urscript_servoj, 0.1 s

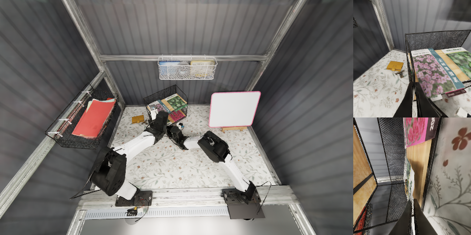R joints 46 143 86 41 10 93, 465 144 40, 77 56 -29, -24 -17 -96, 2. L joints -28 93 61 4 -48 -22, 446 206 212, 87 36 -34, 39 -92 1, 4. Camera -50 62 797, 63 -1 -78, -2 -100 -1
servoj([0.8005, 2.4965, 1.5038, 0.7171, 0.1747, 1.6220]) # right
rq_move(249) # right
servoj([-0.4937, 1.6190, 1.0566, 0.0740, -0.8304, -0.3813]) # left
rq_move(243) # left

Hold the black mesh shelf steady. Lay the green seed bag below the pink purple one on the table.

servoj([0.7967, 2.3538, 1.2882, 0.8532, 0.1956, 1.5968]) # right
rq_move(255) # right
servoj([-0.4907, 1.6146, 1.0527, 0.0991, -0.8189, -0.3457]) # left
rq_move(255) # left
